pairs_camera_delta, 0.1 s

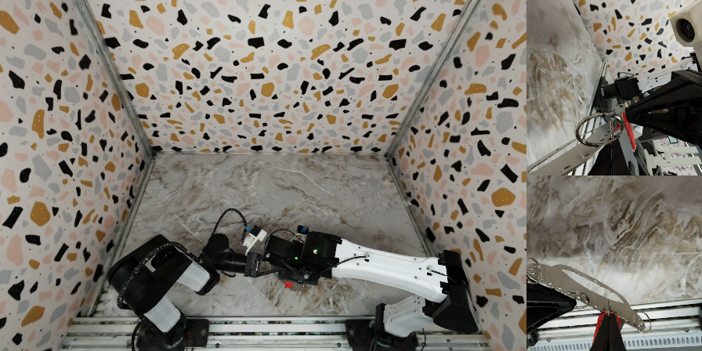R 86 274 716, -7 43 90, 98 19 -2, 2. L 36 274 744, 99 14 0, 4 -31 -95, 2. Camera 875, 2 -64 -76

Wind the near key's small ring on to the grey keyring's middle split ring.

R: position x=+1 y=-1 z=+3 rotation rx=+0.1 ry=+0.5 rz=+0.2 grip=-2 | L: position x=+1 y=-3 z=-6 rotation rx=+1.6 ry=+1.5 rz=+0.0 grip=-2
